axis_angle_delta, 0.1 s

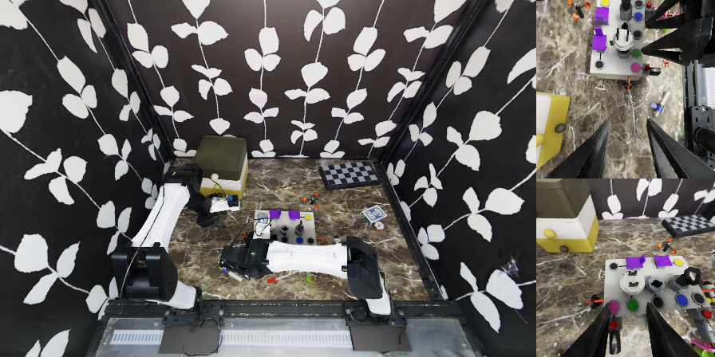R 222 69 165, 82 -13 -55, -13 -99 4, 46. L 260 216 196, 2 -50 -86, -100 -4 0, 50. Camera -118 68 886, 63 -1 -77, 0 -100 1

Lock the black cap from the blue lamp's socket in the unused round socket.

right position: 0.7 -3.6 2.6; rotation: 0.04 1.00 0.02 11.9; gripper: 6.3
left position: 0.0 0.0 0.0; rotation: -0.94 -0.32 -0.14 0.1; gripper: 5.1
